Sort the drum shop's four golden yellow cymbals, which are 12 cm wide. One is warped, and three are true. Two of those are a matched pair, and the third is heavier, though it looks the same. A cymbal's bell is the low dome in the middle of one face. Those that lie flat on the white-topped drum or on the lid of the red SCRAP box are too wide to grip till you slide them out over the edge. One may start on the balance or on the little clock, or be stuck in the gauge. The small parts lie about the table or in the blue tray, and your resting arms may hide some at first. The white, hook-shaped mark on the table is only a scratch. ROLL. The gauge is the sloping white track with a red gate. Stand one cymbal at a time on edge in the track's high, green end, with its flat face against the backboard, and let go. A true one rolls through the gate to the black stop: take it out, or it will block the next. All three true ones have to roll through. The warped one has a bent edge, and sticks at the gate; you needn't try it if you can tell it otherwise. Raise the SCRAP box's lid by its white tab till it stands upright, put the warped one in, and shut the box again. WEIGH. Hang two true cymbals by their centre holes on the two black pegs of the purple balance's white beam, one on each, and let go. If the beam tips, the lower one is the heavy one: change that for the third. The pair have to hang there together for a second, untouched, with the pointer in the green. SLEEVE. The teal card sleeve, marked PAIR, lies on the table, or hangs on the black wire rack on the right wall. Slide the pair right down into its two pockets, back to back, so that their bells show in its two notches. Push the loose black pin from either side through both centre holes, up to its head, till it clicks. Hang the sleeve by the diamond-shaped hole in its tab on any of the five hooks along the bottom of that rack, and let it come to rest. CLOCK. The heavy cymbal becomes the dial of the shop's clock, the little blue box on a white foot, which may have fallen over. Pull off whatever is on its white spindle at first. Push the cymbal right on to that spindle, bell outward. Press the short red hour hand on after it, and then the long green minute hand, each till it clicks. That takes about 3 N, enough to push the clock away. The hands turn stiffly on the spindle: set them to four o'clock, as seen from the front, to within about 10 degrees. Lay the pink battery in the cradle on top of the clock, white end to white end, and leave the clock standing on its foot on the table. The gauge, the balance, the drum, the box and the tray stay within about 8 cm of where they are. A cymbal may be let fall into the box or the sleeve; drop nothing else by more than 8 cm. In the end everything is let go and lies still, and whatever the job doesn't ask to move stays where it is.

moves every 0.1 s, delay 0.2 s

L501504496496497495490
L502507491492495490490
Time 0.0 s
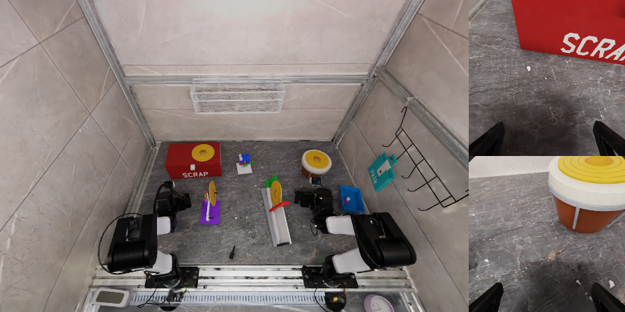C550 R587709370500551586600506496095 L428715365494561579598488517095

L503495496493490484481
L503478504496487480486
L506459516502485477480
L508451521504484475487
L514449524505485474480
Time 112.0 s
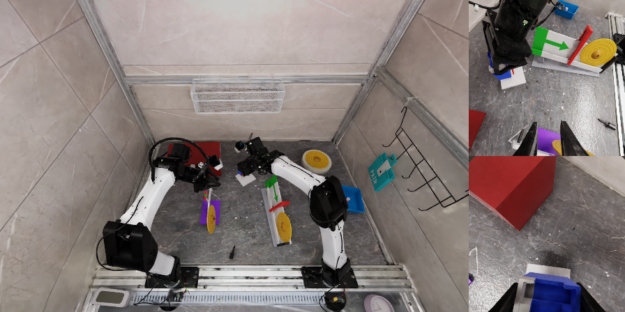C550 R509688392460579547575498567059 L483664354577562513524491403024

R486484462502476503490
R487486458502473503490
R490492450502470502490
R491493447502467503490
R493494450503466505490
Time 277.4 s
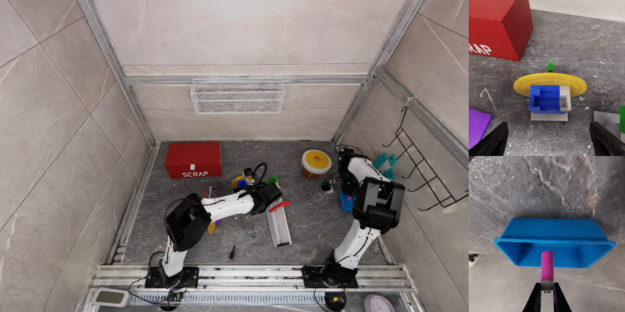C550 R638701360549586487522503598014 L512693365479562575596500526087

R499479501504500498490
R499481501504500499490
R500487501
R499495500
R499501499
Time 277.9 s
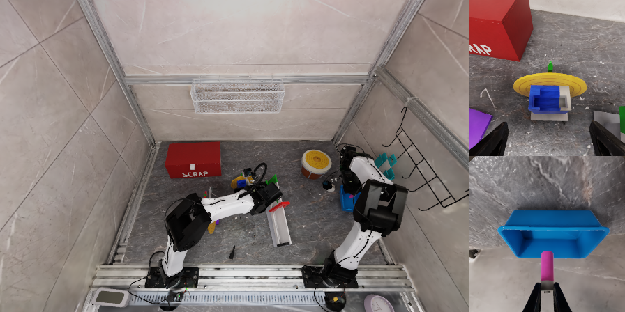C550 R638696360550586489522499598014 L512693365479562575596500526087

R499503500
R500502500
R500502500
R500502500
R500502501
R500502500
R500502500
R500502500
R500502500
R500502500
R500502500
R500502500
R500502500
R500502500
R500502500
R499502500
R499502499
R496500503503503499490
R492498506507505498490
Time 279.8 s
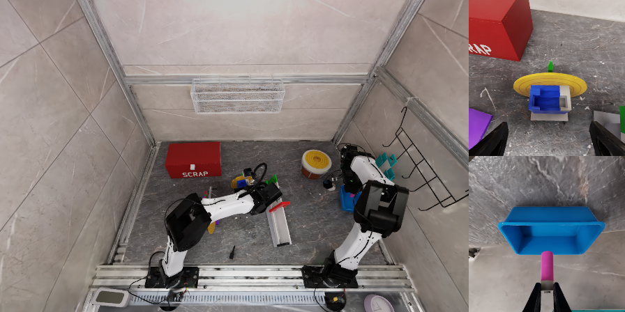C550 R638695360550586490522499598014 L512693365479562575596500526087

R479495503512509500490
R465492499517511502490
R470489498515510502490
R469484493518511505490
R469486488519513507490
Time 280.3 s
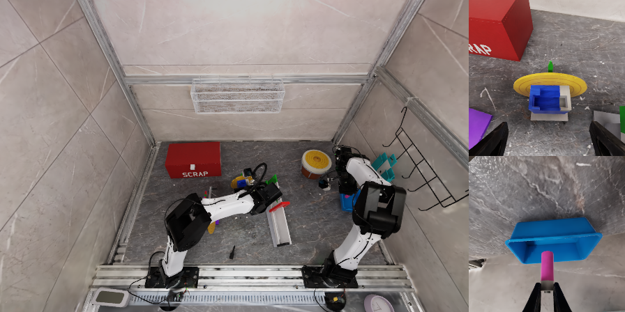C550 R630696359548587494529490595014 L512693365479562575596500526087

R472490486515511507490
R468489488517511510490
R467490489519512512490
R465492486520512516490
R465490490522512517490
